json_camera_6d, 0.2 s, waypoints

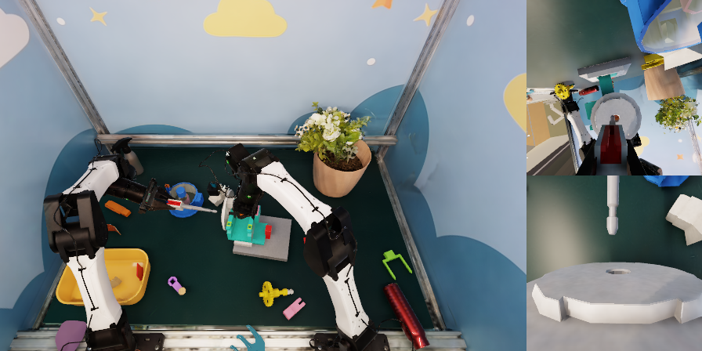R -65 110 867, -26 58 77, 15 -76 63, 35. L -292 93 900, 87 35 36, 18 -89 43, 22. Camera 898, 0 -63 -77
{"right": {"position": [-0.065, 0.110, 0.867], "rotation": [-0.954, -0.279, -0.108, 0.151, -0.763, 0.629], "gripper": 0.035}, "left": {"position": [-0.292, 0.093, 0.900], "rotation": [-0.464, 0.308, 0.830, 0.180, -0.885, 0.429], "gripper": 0.022}}

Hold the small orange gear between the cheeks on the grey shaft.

{"right": {"position": [-0.065, 0.110, 0.867], "rotation": [-0.954, -0.278, -0.109, 0.151, -0.764, 0.627], "gripper": 0.000}, "left": {"position": [-0.283, 0.085, 0.892], "rotation": [-0.467, 0.288, 0.836, 0.169, -0.899, 0.404], "gripper": 0.000}}
